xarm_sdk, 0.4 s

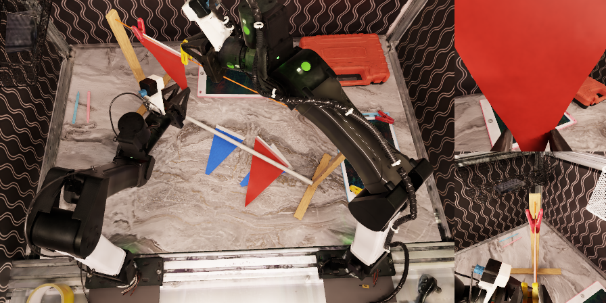R 410 91 388, 48 82 -32, 85 -52 -3, 14. L 437 137 190, 84 -54 0, -53 -82 24, 34. Camera -7 29 866, 37 -1 -93, -4 -100 -1
right.set_servo_cartesian([410.1, 90.8, 388.1, -174.3, -71.5, 53.4])
right.set_gripper_position(130)
left.set_servo_cartesian([437.2, 137.2, 190.3, 89.8, -76.2, 57.4])
left.set_gripper_position(310)

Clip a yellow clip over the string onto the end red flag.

right.set_servo_cartesian([419.7, 97.7, 400.6, -179.5, -75.6, 57.2])
right.set_gripper_position(0)
left.set_servo_cartesian([437.3, 137.2, 190.5, 89.2, -76.2, 58.0])
left.set_gripper_position(256)
